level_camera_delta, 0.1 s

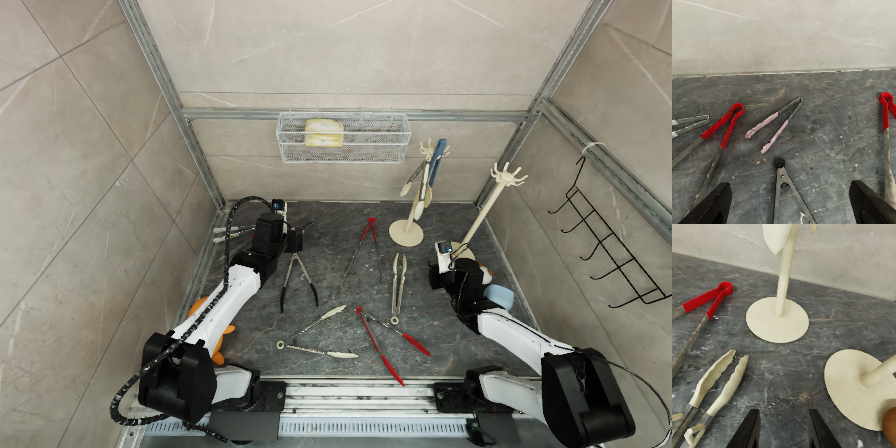R 328 749 469, -8 45 89, 98 -15 16, 33. L -148 653 517, 8 54 84, 100 -3 -8, 78. Camera 885, 1 77 64, 100 -1 0

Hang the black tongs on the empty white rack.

R535477519516511506501 L503537496491492500501
